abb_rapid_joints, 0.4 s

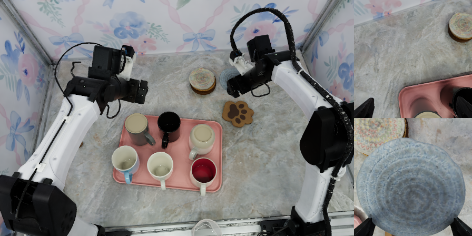R joints 10 122 105 -52 -6 -15, 487 -205 110, 33 16 -93, 43 -91 0, 90. L joints -16 97 89 -43 3 4, 437 177 222, 59 -21 -78, -34 -94 0, 93. Camera -1 58 834, 46 -3 -89, -7 -100 0
T_ROB_R: MoveAbsJ [10.0,121.5,104.9,-52.2,-5.5,-14.9], vmax, fine, tool0;
T_ROB_R: g_MoveTo 90.3;
T_ROB_L: MoveAbsJ [-15.7,96.7,88.9,-43.2,2.7,3.7], vmax, fine, tool0;
T_ROB_L: g_MoveTo 93.2;

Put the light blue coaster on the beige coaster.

T_ROB_R: MoveAbsJ [18.9,132.1,119.3,-51.5,-0.6,-2.6], vmax, fine, tool0;
T_ROB_R: g_MoveTo 79.5;
